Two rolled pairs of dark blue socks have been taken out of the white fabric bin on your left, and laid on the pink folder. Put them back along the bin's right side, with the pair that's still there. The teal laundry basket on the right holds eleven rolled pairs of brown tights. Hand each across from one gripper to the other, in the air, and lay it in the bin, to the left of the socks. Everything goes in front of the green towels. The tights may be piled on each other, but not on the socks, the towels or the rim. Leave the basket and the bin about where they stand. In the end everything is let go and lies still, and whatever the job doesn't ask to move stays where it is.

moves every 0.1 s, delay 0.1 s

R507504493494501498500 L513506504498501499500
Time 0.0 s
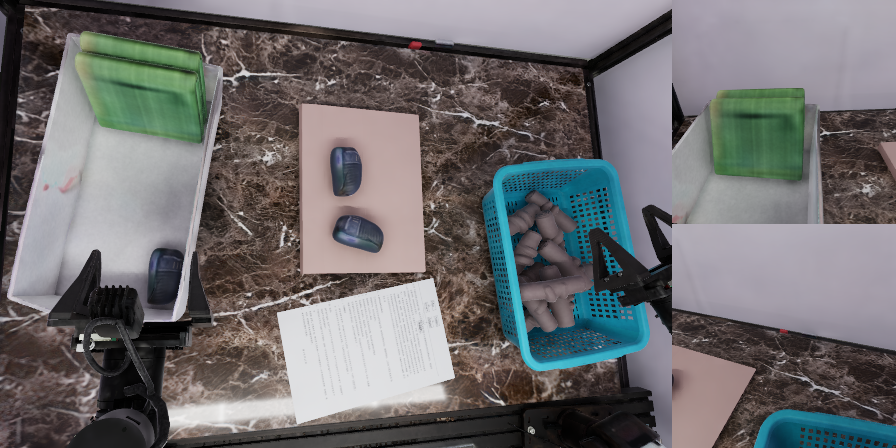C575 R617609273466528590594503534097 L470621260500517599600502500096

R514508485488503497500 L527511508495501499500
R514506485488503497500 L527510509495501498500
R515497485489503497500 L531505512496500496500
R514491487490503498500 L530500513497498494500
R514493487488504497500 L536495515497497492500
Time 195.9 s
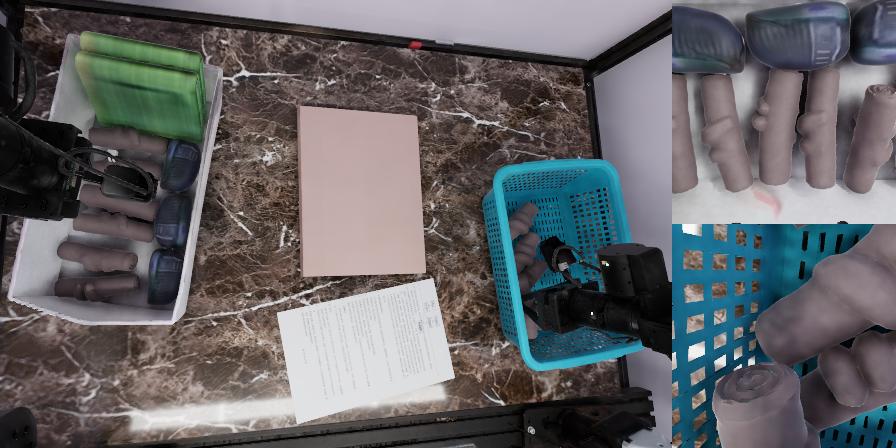C575 R621663245482598509597516521052 L446641281514599499489501401041

R494503504501497502500 L507477512511500496500
R494503504501497501500 L506480511510500497500
R495503503 L505484508508500498500
R496502502 L503485507507500499500
R498500501 L502486506507500500500
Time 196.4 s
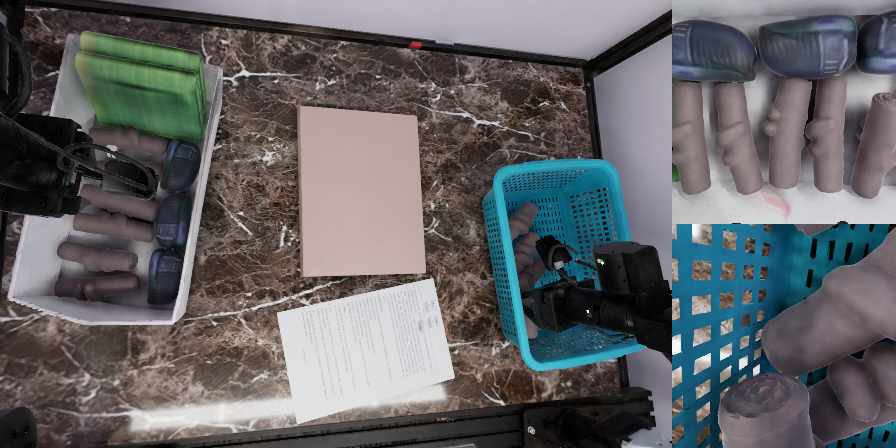C575 R620664245481598509596516523052 L448638282518598503489505401041

L501489504505500500500
L500493502503500500500
hold
L500503501
L500504500
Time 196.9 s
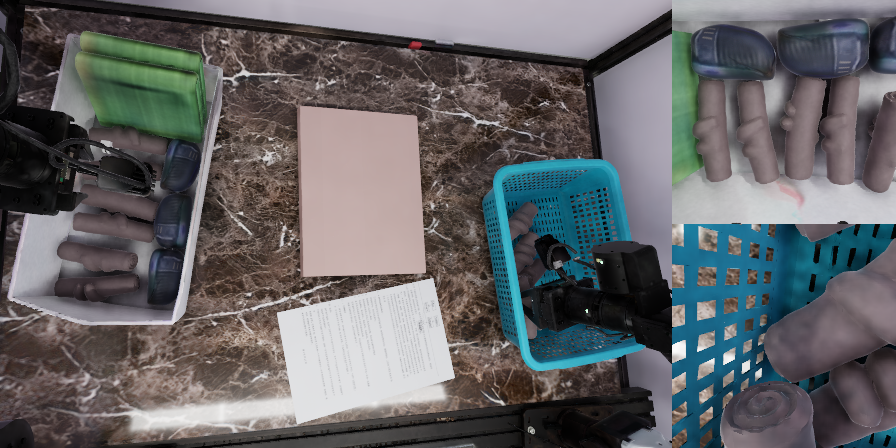C575 R620664246481598510596517523052 L448634284518598509489511401041

L500504500
L500504500
L500504500
L500504499
L500504500
L500504500
L500504499
R500499500500501500460 L510502496498498498539
R500499500500501500460 L520501492497497494539
R501500500500501500461 L533499487496494490525
R502500500500501499464 L544496484495493486500
R502500500500501499466 L549490483496491483500
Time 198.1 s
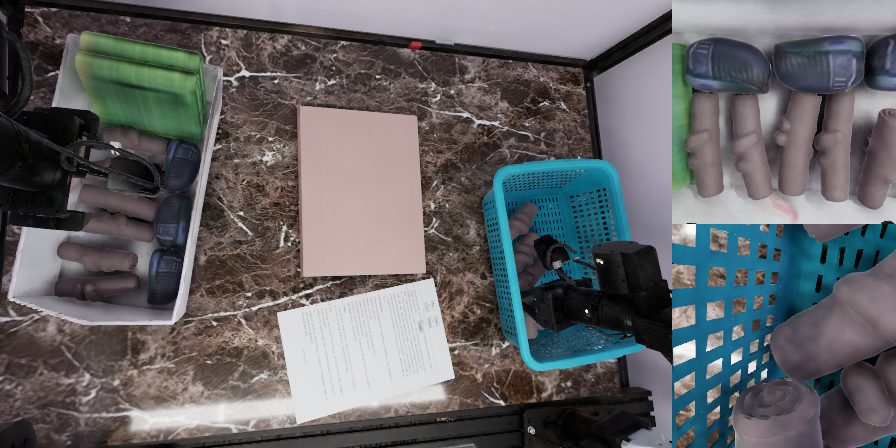C575 R619664246480597510596518524035 L454637281523597504492506400080

R502500500500501499466 L549484483497489481500
R502485499501500501467 L545484483497488480500
R501470499502499503490 L544485484497488480500
R501470499502499503490 L533487490498491485500
R497458504505496508490 L530488492498492486500
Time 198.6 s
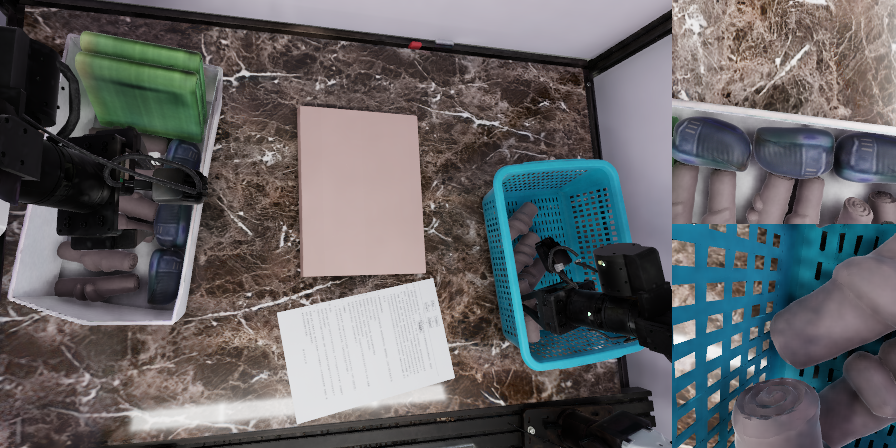C575 R620660244480598509596518524035 L469635276541591503504502400080

R492453506507494512490 L528489493498492486500
R491450506507492514490 L528490491497492486500
R484446508509491517490 L531488489497492485500
R478446508510489519490 L534486490498491483500
R478455506509490517490 L530487491499492485500
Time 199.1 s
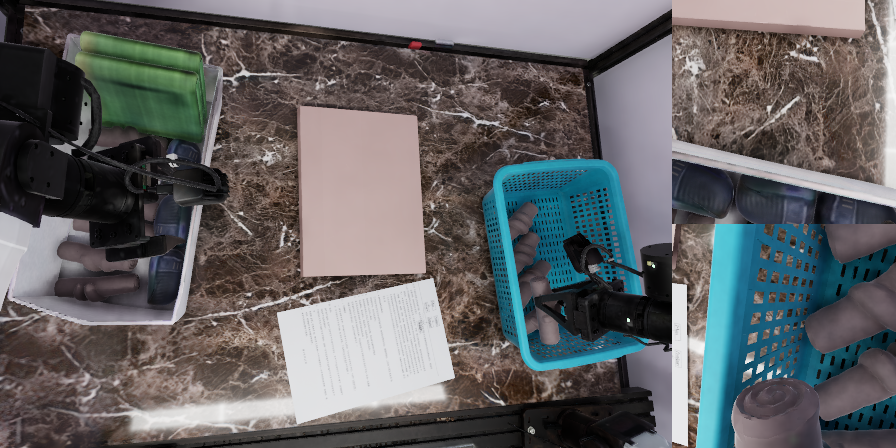C575 R617646246466593514591528531034 L478634274552585504513497401080

R472457508510489519490 L531486491498492484500
R467457511511489521490 L533485492498491483500
R471463511510490518490 L528488493498493485500
R466461515513489520490 L530487492498492484500
R461460518515488522490 L532485493498492482500
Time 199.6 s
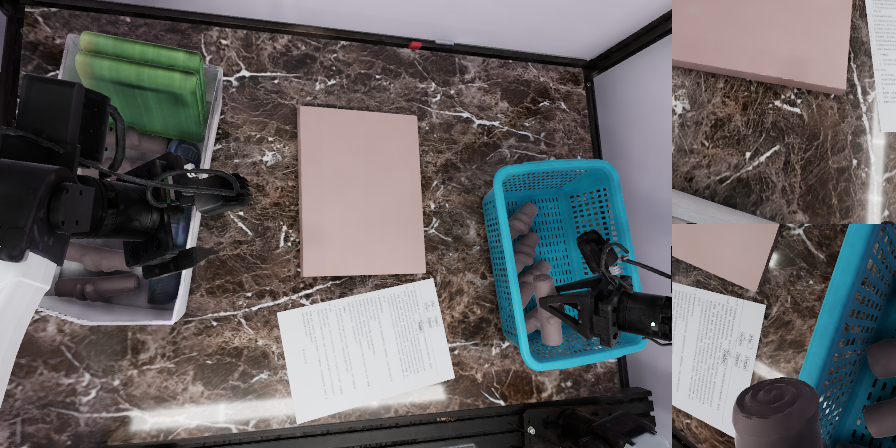C575 R609637246450585515582542539034 L487633270564577506521491403080

R466465517514490519490 L526487494499493485500
R460463519515489521490 L530485494499493483500
R457463521516488523490 L532484495499492482500
R450462523517487526490 L537485491497491480500
R446463523517486528490 L540482491497491478500
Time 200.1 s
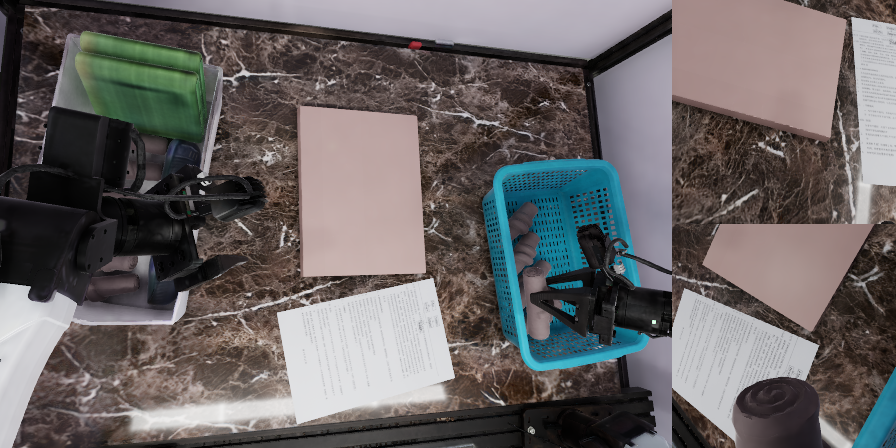C575 R598630250432572517568551553034 L496632267574567510528482406080

R445466523516486529490 L541479493498490477500
R445469521516486529490 L540478495498489477500
R446472520515486528490 L541478495498489477500
R446472519516486528490 L541477496498489477500
R459473515514489523490 L531477500500492481500
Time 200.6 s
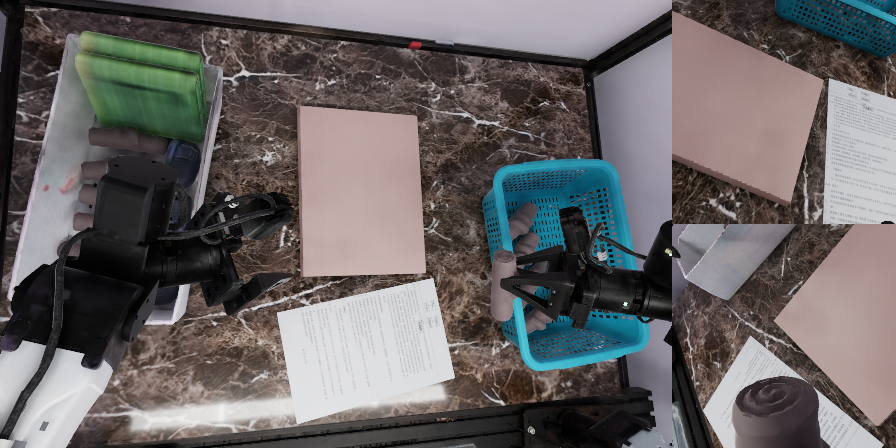C575 R579625256414548514544559567034 L510631261584551516535470411080

R460472514514490523490 L530476501501492481500
R459471514515489523490 L531475501501492481500
R463474512513490520490 L527479498501493484500
R460476512513489520490 L530479496501493484500
R461474512513490520490 L528477500502491485500
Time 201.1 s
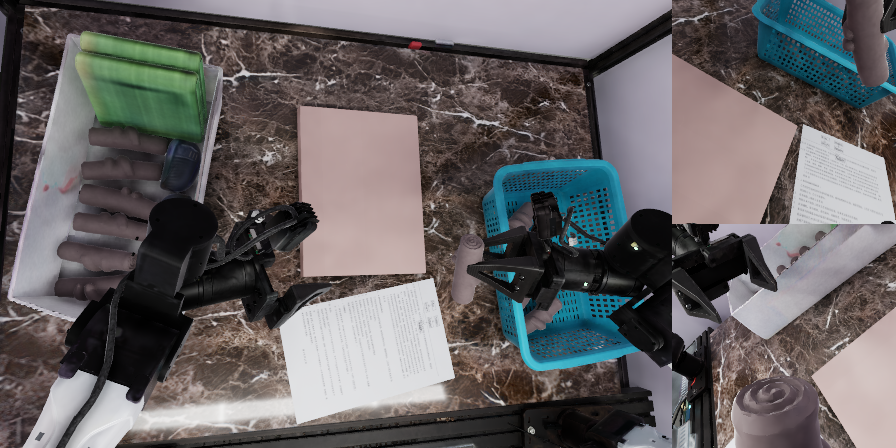C575 R566623260405529509526561575034 L521629259591537519534459415080

R462471511514490521490 L527479500502490485500
R464469510514491519490 L526479500503490486500
R469463510514493517490 L520479503503490488500
R474459510515494516490 L516480505504491489500
R478460509514495514490 L513482506503492491500
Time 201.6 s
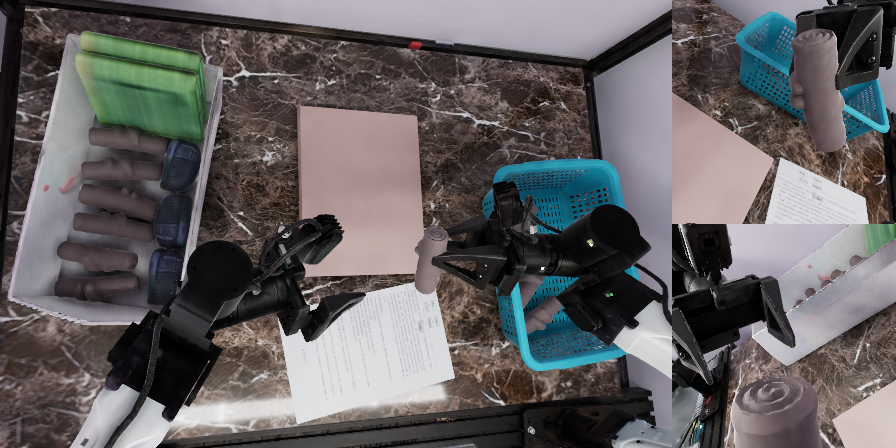C575 R554622263401515503512560579033 L530627256593527524534454418080

R482467507512495512490 L511486505503493492500
R485472506510496510490 L509490504502494494500
R486474505510496509490 L508493504502494495500
R487475504509496509490 L507495504502494495500
R487475504509496509490 L507496504502495496500
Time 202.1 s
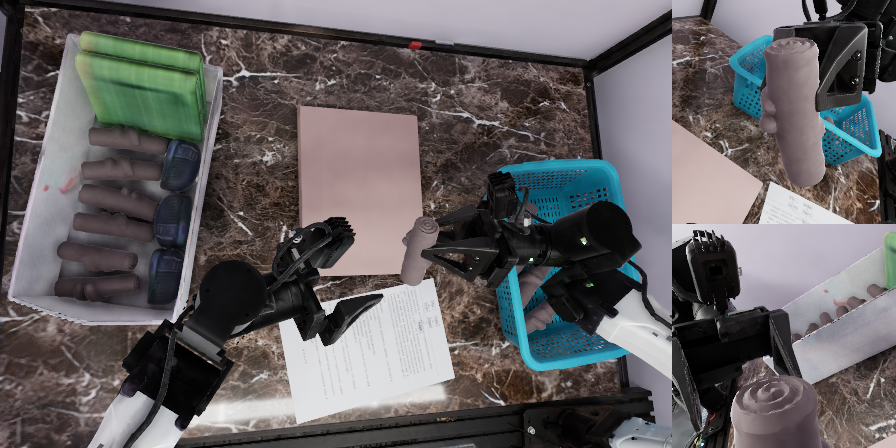C575 R549619265400508501505557582033 L534623255594522528535452419080

R488476504509497508490 L507498503501495496500
R491477503509497507490 L505498504501496497500
R493478502509498507490 L503499505502496497500
R495479502508498506490 L501500506502496498500
R496480502508498506490 L501501506502496498500
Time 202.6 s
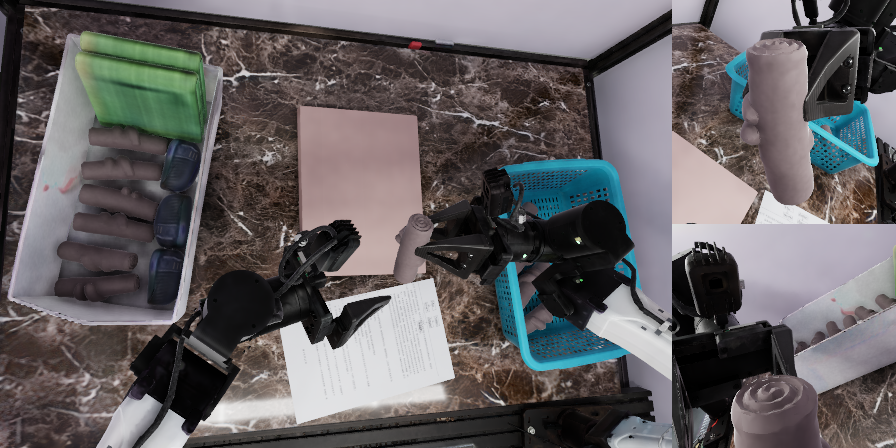C575 R547617265400505500503556583033 L535623255594520529535452420080

R496482502507498505490 L501501505501496498500
R496482502507498505490 L501501505501497498500
R497484502506499504490 L501501503501498499500
R498489501504499503490 L501499503
R499495500 L501498501
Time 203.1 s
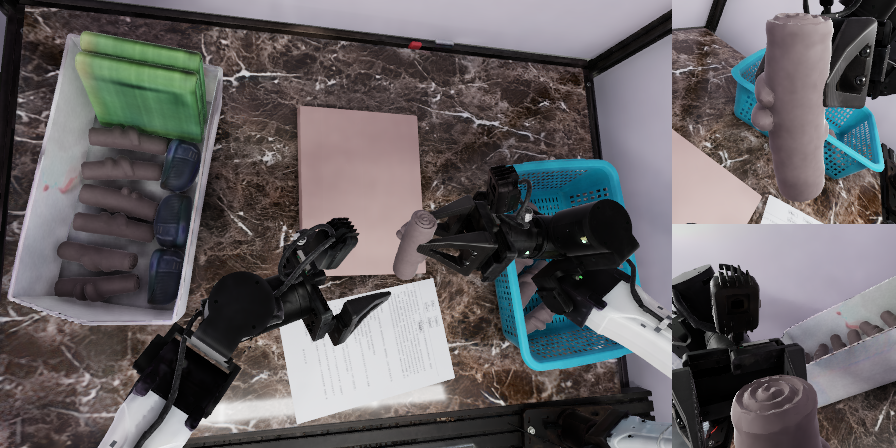C575 R546613266400501499499551586033 L536623256593519531536452420080

hold
hold
R500502500
R500502501
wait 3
L507500501500499499500
L514500503501499498500
L523499506502497496500
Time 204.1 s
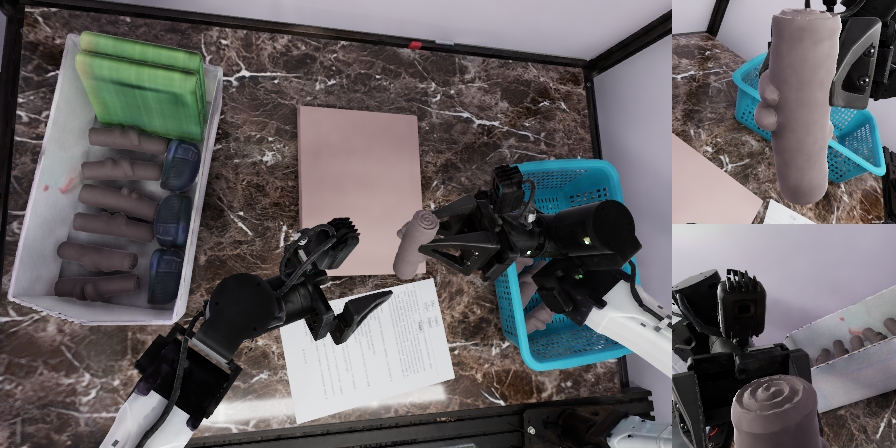C575 R546612266400500498498550586033 L537624256593518532536452420080

L525494509503496494500
L522486511505495493500
L519478513506496492500
L516474513507496493500
L515476512506497494500
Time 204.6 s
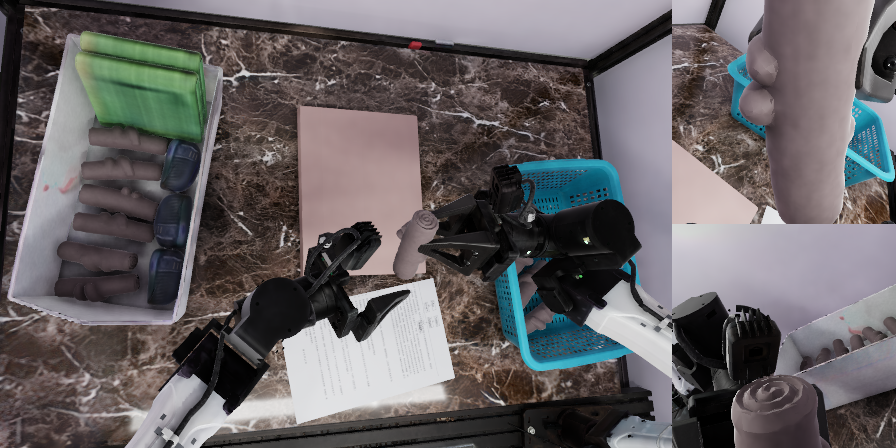C575 R546613266400500498498551586033 L545628257593517533537451421080

L513480510505497495500
L512482509504498495500
L511483509503498496500
L511483509503498496500
L510482508504498496500
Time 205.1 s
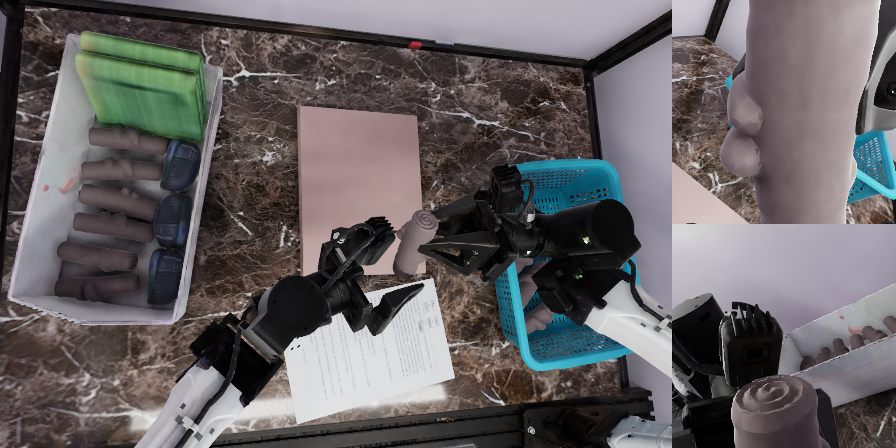C575 R546613266400500498498551586033 L549627259592515535538451421080

L508483507504499496500
L505484506503499496500
L503483506503499496500
L503482505503499496500
L503482505504499496500
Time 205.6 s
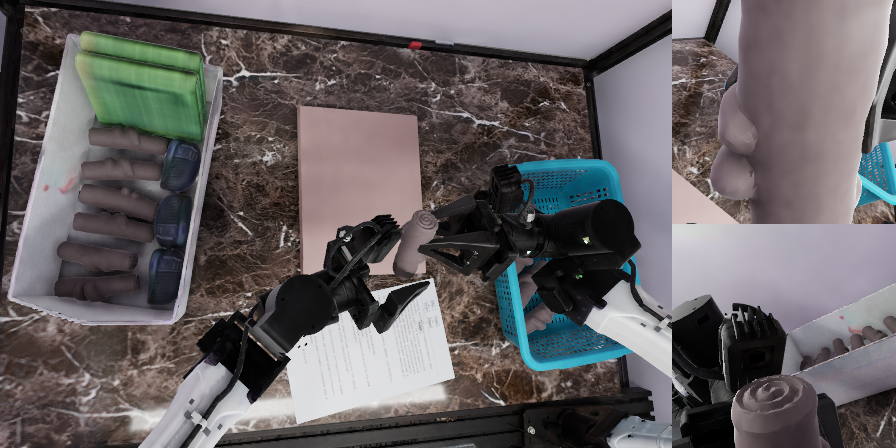C575 R546613266400500498498551586033 L550627259592515535538451421080

L503482505504499496500
L502484505503499497500
L501490503
L500496501
hold
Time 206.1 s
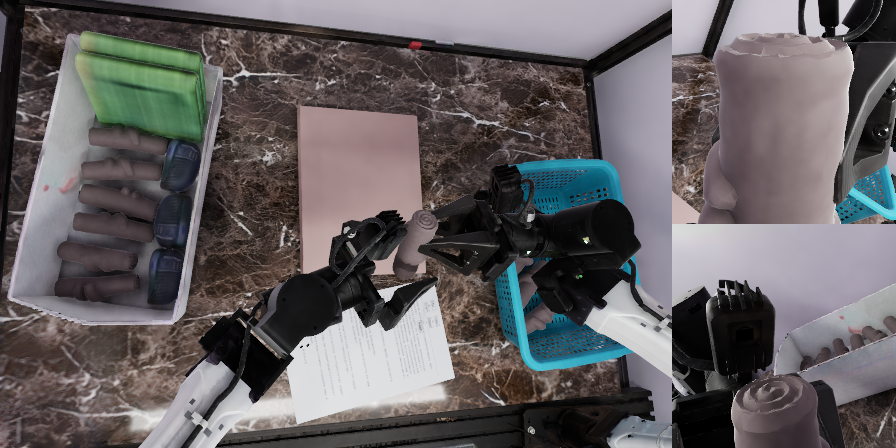C575 R546613266400500498498551586033 L551623260593511536537453420080

L500500500500500500460
L500500499500500500460
L500500499500500500460
L499501501500500501460
R500499498 L499501500500500501460
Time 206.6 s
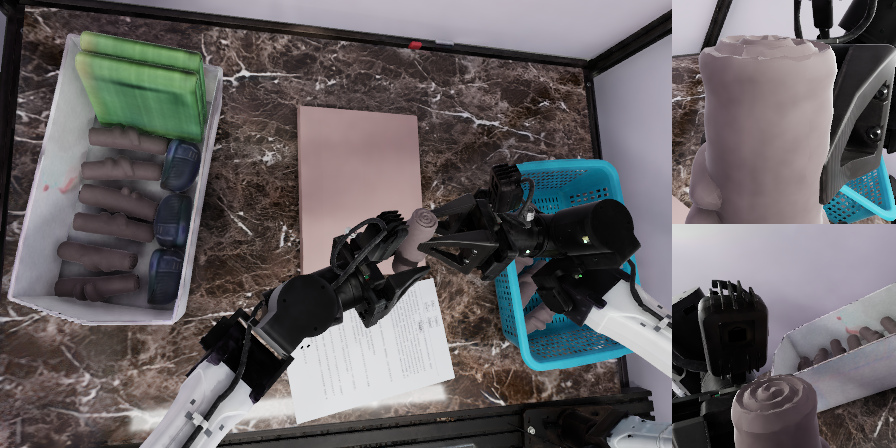C575 R546613266400500499500551586033 L551623260593510536536452420040

R500499498 L499501500500500501461
R500499498 L499501500500500501461
R500499498
R500499498
R500499498
R500499498
R500499498
R500499498
R500499498
R500499498
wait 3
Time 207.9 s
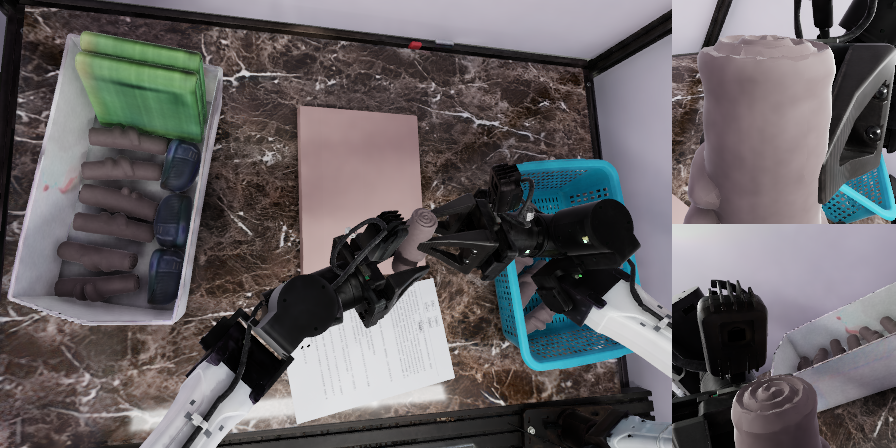C575 R546613266400500499499551586032 L551623260593511536536452420040

hold
hold
hold
R500500498500500500535
R500499499500500500535
R500499499500500500532
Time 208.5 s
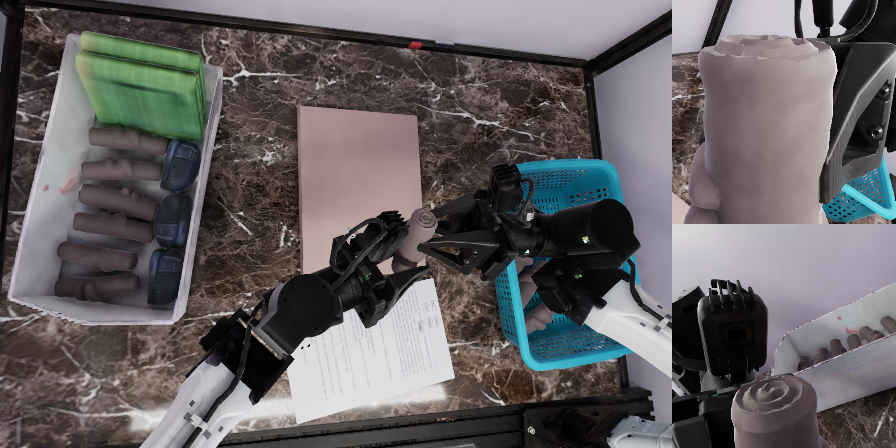C575 R546613265400500497498551586064 L551623260593512536537453420039

R501499502 L500498501
R502499505501503500500 L500496501
R502500506501504500500 L500496501
R502500505501503500500 L501496500
R502500505501503500500 L501496500
R502500505501503500500 L501496500
R516501503499505498500 L489496497
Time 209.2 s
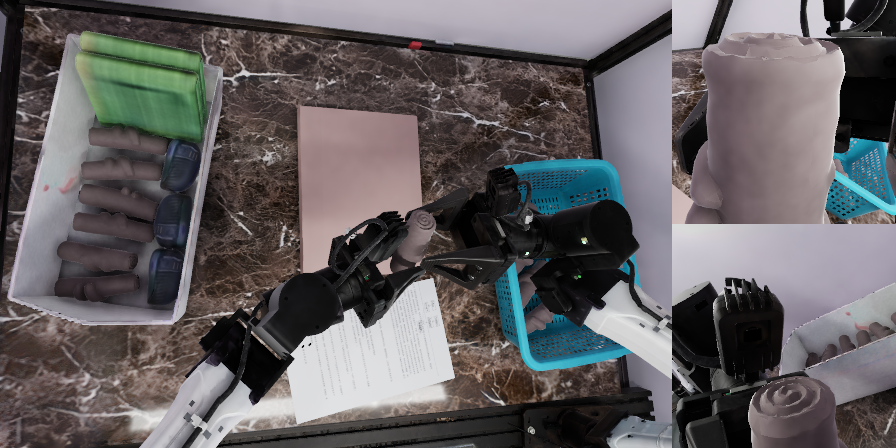C575 R545613265400500496497552586066 L551624260592512536537453420039

R531503501496507497500 L478496493500501500490
R540506496491510494500 L464499489500504505490
R544509496487513492500 L455498486501507509490
R533513497487511492500 L462500486501508510490
R528519495484512490500 L463511482499511514490
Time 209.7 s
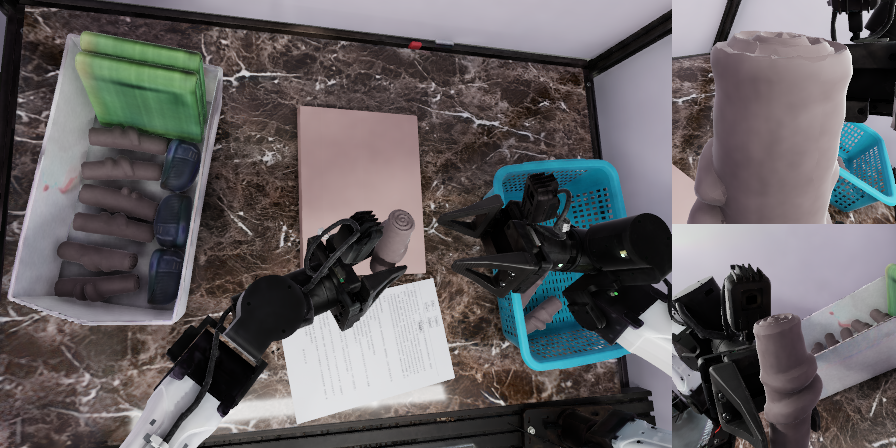C575 R557609263400504507508555583066 L539618260592512537539457418038

R528526495481513489500 L463524479497513519490
R524529497481512489500 L468530481495512518490
R528527496480514489500 L463528482495513519490
R529527496478515488500 L462525480496515520490
R532532493475518487500 L458524480496517522490
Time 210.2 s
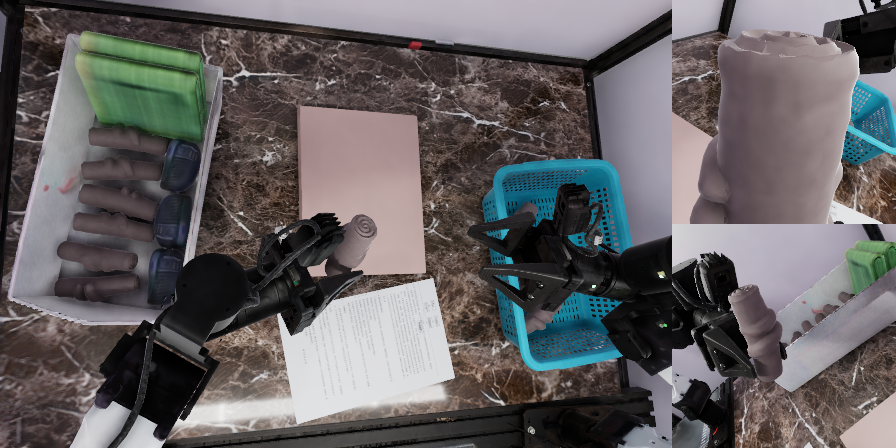C575 R566611261403515520525564572066 L526623258591529529539463415037

R534531491474519486500 L455518482497517522490
R533533491473520486500 L457518479497519521490
R533536491472520485500 L458521475495519521490
R533540491471521485500 L459525474494520521490
R534540490470521485500 L460530474492519522490
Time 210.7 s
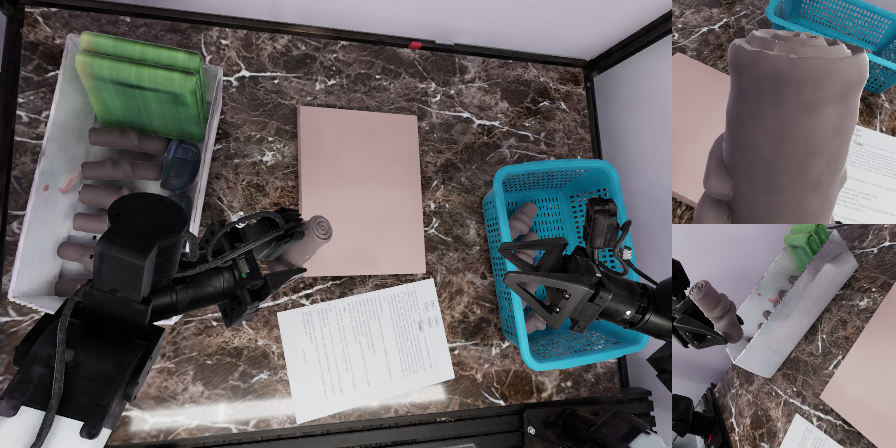C575 R577614258413533536548572550066 L509624259584550522536478410037

R533537489471521486500 L460531475490519521490
R532533488472521486500 L460530475490518521490
R531528488474520487500 L458527477491517521490
R530522488475520487500 L458526478491517522490
R530519488476521487500 L458525478491516522490
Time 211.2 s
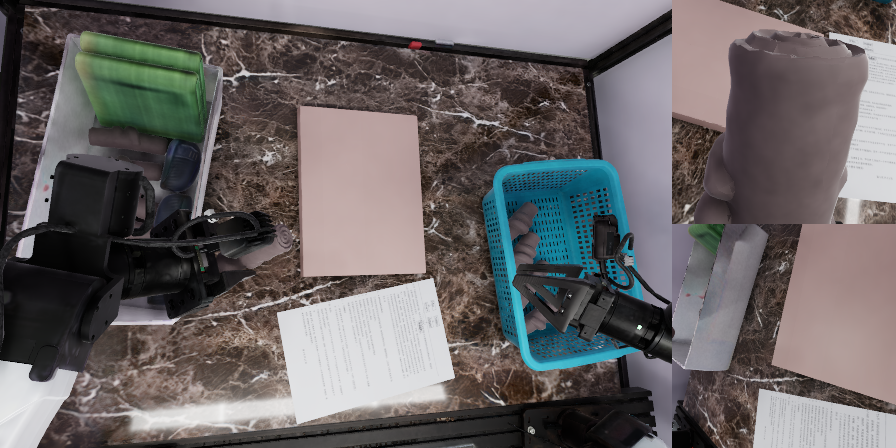C575 R588622254430557543568572516066 L494631259572569509526485405037

R530518487476521487500 L458524479491516521490
R530520484476521487500 L457524478491515521490
R530520482476520487500 L456523479491515521490
R530521481476520487500 L456522481491515521490
R530519481477520487500 L456521482490515521490
